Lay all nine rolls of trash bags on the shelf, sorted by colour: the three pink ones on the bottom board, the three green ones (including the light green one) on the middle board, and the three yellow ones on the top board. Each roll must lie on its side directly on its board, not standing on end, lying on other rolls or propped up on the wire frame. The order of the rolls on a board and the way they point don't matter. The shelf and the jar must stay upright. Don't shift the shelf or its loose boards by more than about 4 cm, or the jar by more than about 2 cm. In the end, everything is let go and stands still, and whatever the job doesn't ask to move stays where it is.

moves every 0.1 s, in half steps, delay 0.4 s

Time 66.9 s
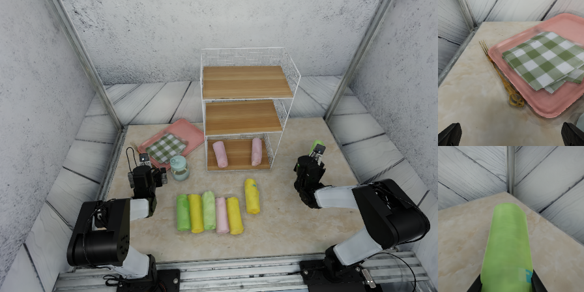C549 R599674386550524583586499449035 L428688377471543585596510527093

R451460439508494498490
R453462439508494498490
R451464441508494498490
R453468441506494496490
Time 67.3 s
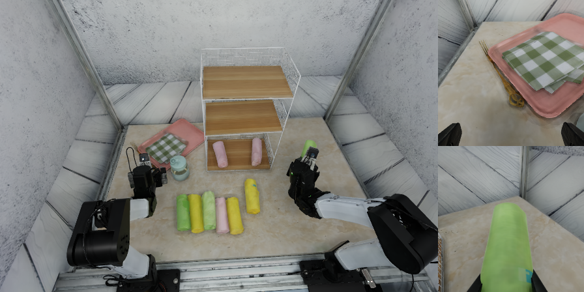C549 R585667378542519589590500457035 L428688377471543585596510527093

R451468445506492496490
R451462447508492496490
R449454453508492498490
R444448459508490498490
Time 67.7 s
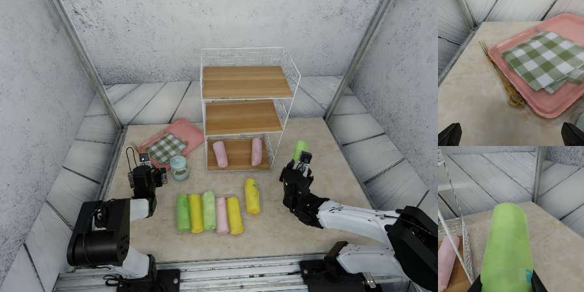C549 R574662370533516593594501466035 L428688377471543585596510527093

R442442467508490500490
R440444469508488502490
R439446473506488500490
R435450476504488498490
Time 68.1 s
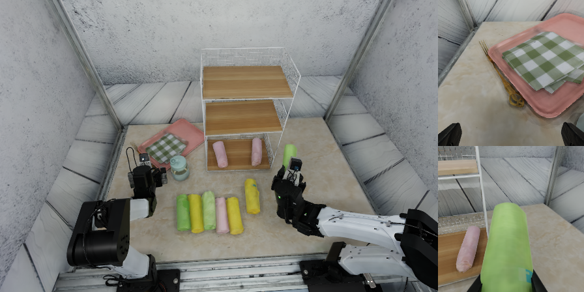C549 R564659364525514596597498475035 L428688377471543585596510527093

R433454484502488496490
R431458486502486496490
R430458490502486496490
R426458492502484496490
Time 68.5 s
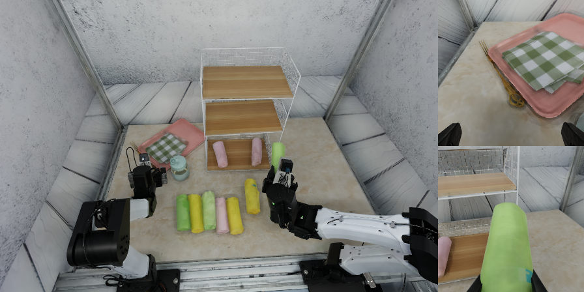C549 R552652359514511598599500486035 L428688377471543585596510527093

R422456496500482496490
R418454497500480496490
R418456503500478498490
R420460506498478498490
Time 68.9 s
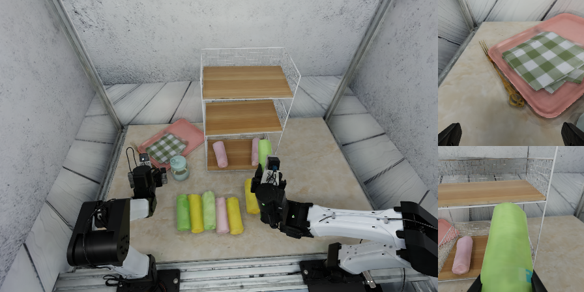C549 R538646358505510599600499495035 L428688377471543585596510527093

R442472503498482498490
R450474501498484498490
R456476502500486498490
R454474501500486498490
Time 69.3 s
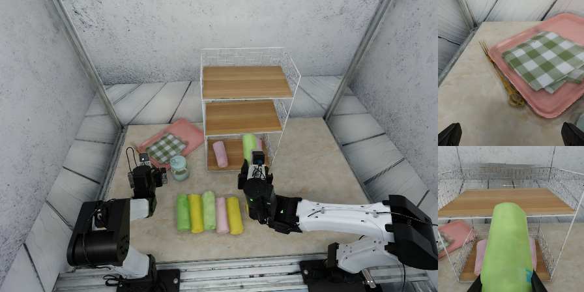C549 R527641359498510599600498503035 L428688377471543585596510527093

R458474502500488498490
R470478498500490500490
R476478497500492500490
R480482497500492500490
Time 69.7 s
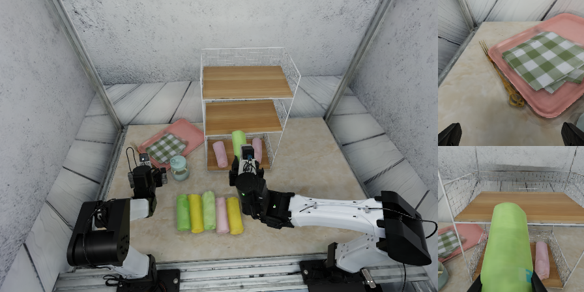C549 R518638361490511599599497510035 L428688377471543585596510527093

R478480499500492500490
R478480499500492502490
R480478501500494502490
R482480501502494502490
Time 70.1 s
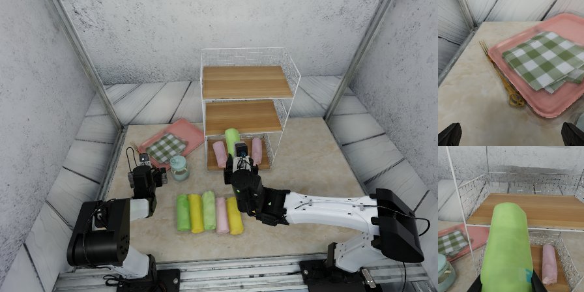C549 R515637362487511599599496513035 L428688377471543585596510527093

R488482499
R492484496
R496482496
R498480496
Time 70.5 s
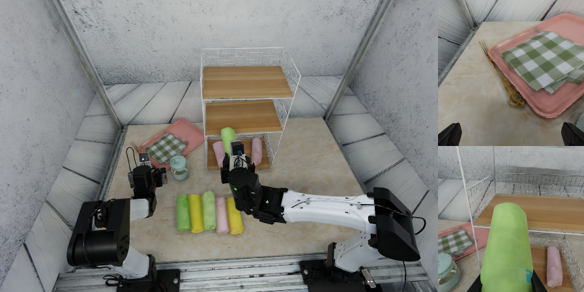C549 R511636363484512598599496516035 L428688377471543585596510527093

R498480496
R498480496
R498480498
R500482498
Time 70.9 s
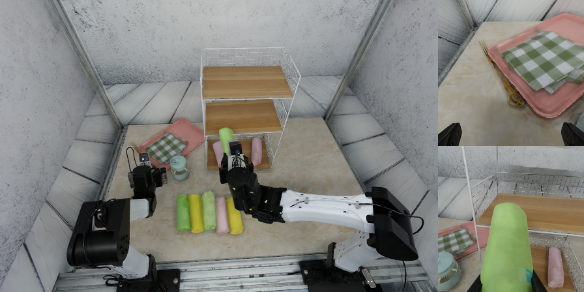C549 R510636363483512598598495517035 L428688377471543585596510527093

R500484498
R502488498
R502490498
R502492498
R502492498
R502492498
